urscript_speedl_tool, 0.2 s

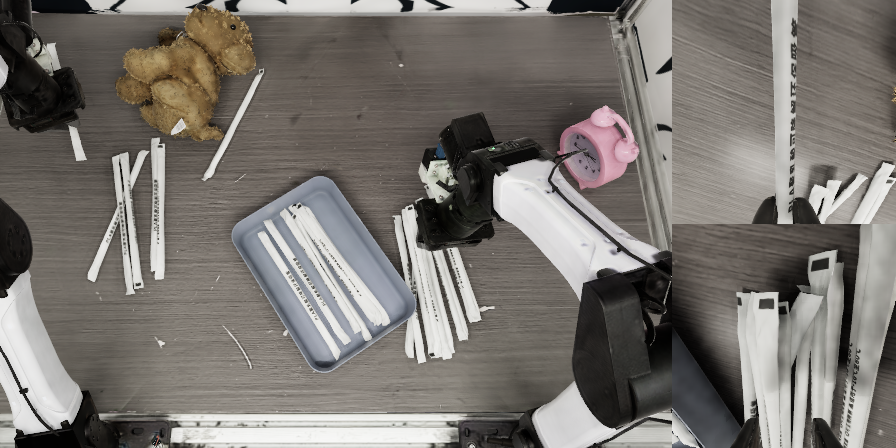R 147 792 242, -23 97 -7, 95 24 18, 27. L -418 755 424, -3 99 10, 93 0 37, 7. Camera 843, 0 95 32, 100 0 0

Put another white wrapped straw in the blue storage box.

speedl(in_tool([0.000, 0.011, -0.005, -0.08, -0.01, -0.03]), a=5) # right
rq_move(175) # right
speedl(in_tool([-0.111, 0.062, -0.055, 0.00, -0.03, -0.07]), a=5) # left
rq_move(239) # left
